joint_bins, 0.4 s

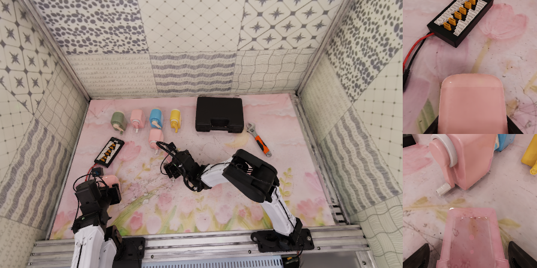R joints 54 126 65 27 14 9, 346 110 19, 66 50 -56, 60 -80 0, 83. L joints 18 36 8 -17 4 6, 216 356 55, 70 12 -70, 18 -98 0, 54. Camera -100 9 906, 55 -3 -84, -5 -100 0

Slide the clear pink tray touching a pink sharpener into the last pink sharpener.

128 128 128 128 128 128 226 133 122 154 95 139 139 98
